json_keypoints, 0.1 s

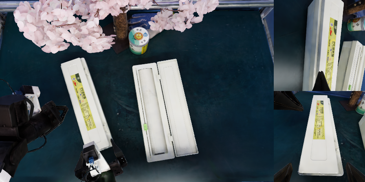R 174 122 105, 81 30 -51, 35 -94 1, 91. L 300 230 126, 55 -37 -75, 33 -73 60, 0. Camera 151 3 769, 30 -1 -95, -3 -100 0
{"right": {"points": [77.2, 86.1, 165.8, 154.7, 174.0, 104.4, 194.0, 70.0, 105.8]}, "left": {"points": [233.8, 274.5, 216.4, 303.0, 222.9, 132.5, 296.4, 237.4, 120.5]}}

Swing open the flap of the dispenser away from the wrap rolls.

{"right": {"points": [82.1, 93.5, 154.8, 159.9, 180.7, 92.5, 198.7, 75.8, 94.7]}, "left": {"points": [233.2, 283.3, 217.8, 306.7, 221.4, 145.2, 301.8, 235.1, 131.4]}}
